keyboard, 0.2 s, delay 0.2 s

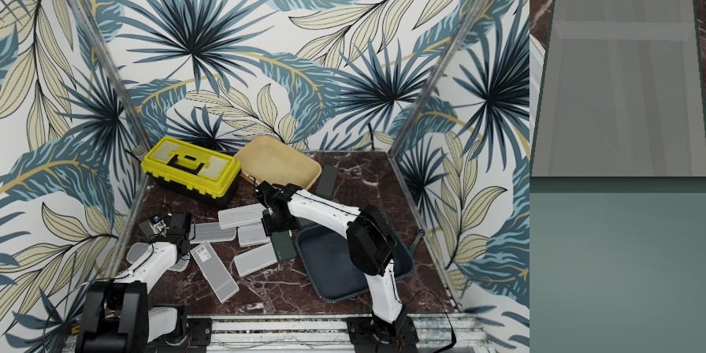R 53 825 418, -3 99 12, 96 0 28, 66. L -333 836 356, -52 78 33, 70 17 69, 67. Camera 883, 1 78 63, 100 -1 0

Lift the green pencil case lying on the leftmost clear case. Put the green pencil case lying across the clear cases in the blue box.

R> d6 r28 s1 e3 l1 x26 L> d6 r28 i1 e2 x26
